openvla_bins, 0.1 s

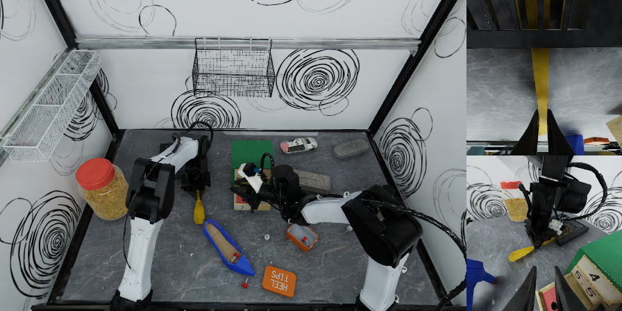R 8 101 866, -88 -13 46, 41 -69 59, 26. L -127 150 963, 3 80 61, 99 -9 7, 13. Camera 861, 1 -64 -76

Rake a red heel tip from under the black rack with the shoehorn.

128 128 128 128 128 128 72 128 124 132 129 128 128 0
